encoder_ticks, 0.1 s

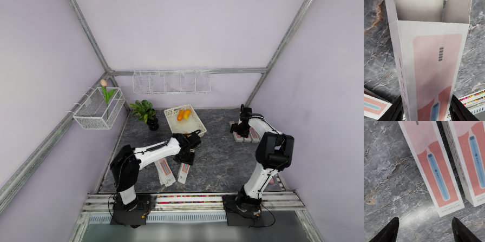R joints -9 114 90 -54 1 13, 418 -380 78, 20 -5 -98, -39 -92 -3, 72. L joints -54 107 83 -60 4 -36, 203 -1 91, -3 -13 -99, -31 -94 13, 54. Camera -47 22 791, 64 1 -77, 1 -100 0
1941,3346,3070,1433,2060,2195,72,1430,3260,2988,1360,2094,1634,54

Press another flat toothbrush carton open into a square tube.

1957,3305,3029,1446,2072,2285,72,1421,3358,3097,1320,2103,1797,53
